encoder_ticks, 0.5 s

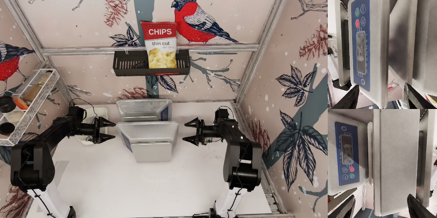R joints -8 102 71 -43 -71 100, 371 -202 176, 23 92 -32, -97 21 -9, 75. L joints 3 106 79 -45 72 -103, 383 159 187, 13 -94 -32, 99 11 8, 64. Camera -125 -85 900, 67 -1 -74, -3 -100 -1
1956,3207,2852,1553,1240,3187,75,2077,3259,2943,1532,2863,877,64

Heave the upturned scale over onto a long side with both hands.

1902,3162,2829,1539,1237,3179,75,2128,3195,2881,1539,2864,872,65
